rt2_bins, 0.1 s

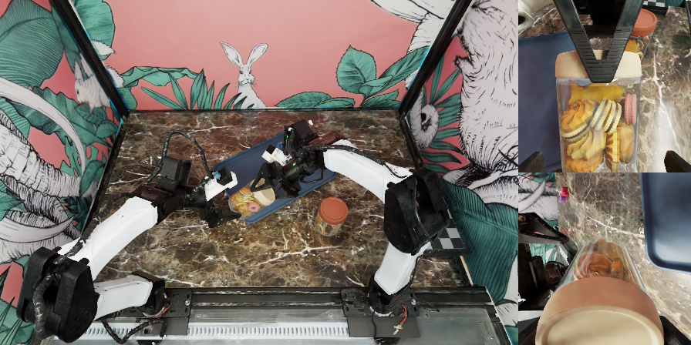R 264 4 165, -22 76 -62, 15 -60 -79, 84. L 239 92 161, 20 -82 -54, -97 -25 2, 93. Camera -139 8 871, 55 1 -83, 0 -100 -2

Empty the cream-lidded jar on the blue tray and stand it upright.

0 128 128 128 128 128 128 136 129 123 125 128 129 127 0
